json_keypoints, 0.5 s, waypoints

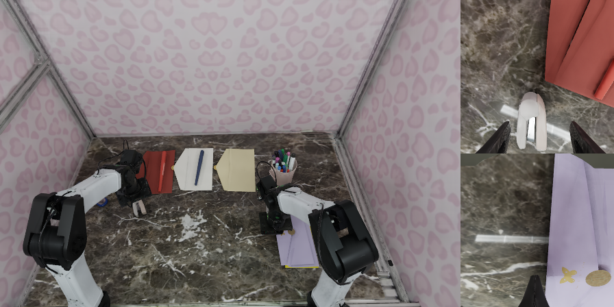R 263 -209 25, -1 -1 -100, 2 -100 1, 0. L 393 281 55, 25 12 -96, 42 -91 0, 64. Camera -106 -57 917, 63 -1 -78, -2 -100 0
{"right": {"points": [264.4, -207.0, 144.7, 263.3, -198.5, 24.6, 263.7, -218.5, 24.8]}, "left": {"points": [363.0, 266.9, 170.5, 410.8, 242.9, 55.2, 375.2, 318.9, 55.1]}}

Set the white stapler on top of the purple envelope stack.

{"right": {"points": [264.0, -215.0, 128.7, 261.2, -206.5, 8.6, 261.5, -226.5, 8.8]}, "left": {"points": [361.9, 266.4, 137.1, 406.2, 245.5, 20.7, 371.9, 316.5, 21.6]}}
